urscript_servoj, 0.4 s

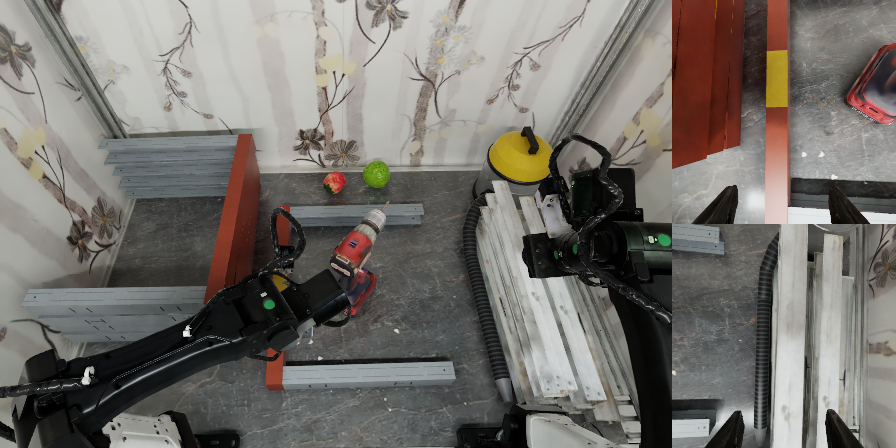R joints -5 67 82 -76 4 -9, 258 -334 286, 47 -10 -88, 4 -99 13, 52. L joints -58 81 68 -66 -28 -55, 215 116 180, 50 12 -86, 1 -99 -13, 60. Camera -81 20 876, 57 -1 -82, -2 -100 -1
servoj([-0.0812, 1.1733, 1.4356, -1.3191, 0.0673, -0.1598]) # right
rq_move(114) # right
servoj([-1.0168, 1.4141, 1.1892, -1.1595, -0.4892, -0.9540]) # left
rq_move(95) # left

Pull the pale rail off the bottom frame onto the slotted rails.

servoj([-0.0838, 1.1828, 1.4439, -1.3351, 0.0455, -0.1667]) # right
rq_move(111) # right
rq_move(96) # left
